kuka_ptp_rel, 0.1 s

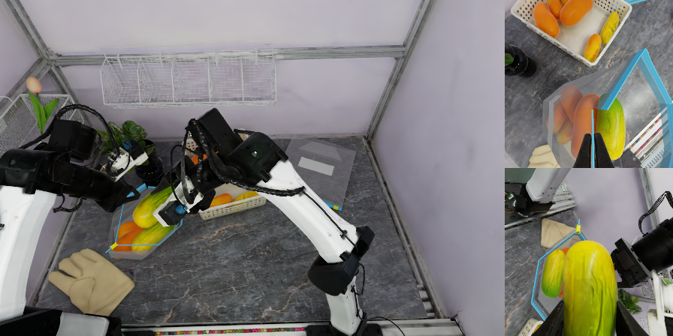R joints 52 112 139 -72 -37 -91, 207 114 380, -10 83 -54, 43 53 73, 48. L joints -9 81 106 -89 16 27, 263 212 317, 35 -36 -87, -66 -75 4, 1. Camera -121 -60 875, 63 -1 -77, -3 -100 -1

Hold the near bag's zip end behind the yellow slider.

R: PTP_REL {A1 -0.01, A2 -0.27, A3 -0.63, A4 0.33, A5 -0.22, A6 0.03}
R: GRIP(43.8)
L: PTP_REL {A1 -0.05, A2 -0.01, A3 -0.04, A4 0.03, A5 -0.02, A6 -0.04}
L: GRIP(0.0)
